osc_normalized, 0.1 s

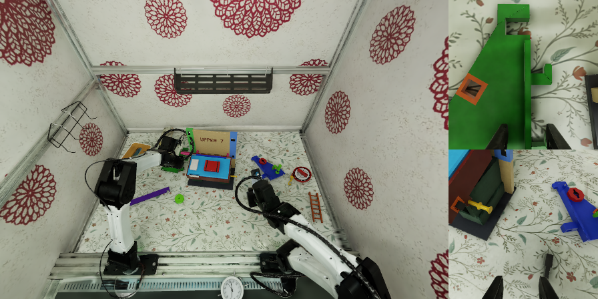R 265 -194 134, 76 15 -63, 23 -97 5, 30. L 480 184 33, 47 -15 -87, -24 -97 5, 33. Camera -130 -64 879, 64 0 -77, -1 -100 0

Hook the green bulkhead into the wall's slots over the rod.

[0.000, 0.000, 0.000, 0.000, 0.000, 0.000, 0.36, 0.008, -0.003, -0.018, 0.000, 0.000, 0.000, 0.30]
